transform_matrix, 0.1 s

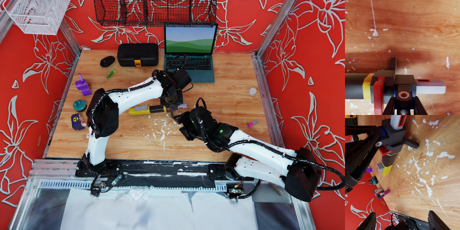R 185 -59 125, 45 62 -64, -49 -42 -76, 62. L 310 -34 95, 25 -13 -96, 7 -99 15, 25. Camera -154 -33 869, 46 0 -89, 2 -100 1
right matrix: 0.745 -0.489 0.454 0.185 -0.658 -0.422 0.624 -0.059 -0.113 -0.763 -0.636 0.125; gripper: 0.062
left matrix: 0.965 0.069 0.255 0.310 0.104 -0.986 -0.127 -0.034 0.242 0.149 -0.959 0.095; gripper: 0.025

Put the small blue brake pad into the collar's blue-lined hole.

right matrix: 0.745 -0.488 0.454 0.185 -0.657 -0.423 0.624 -0.059 -0.112 -0.764 -0.636 0.125
left matrix: 0.965 0.071 0.254 0.310 0.105 -0.987 -0.124 -0.034 0.242 0.146 -0.959 0.088; gripper: 0.020
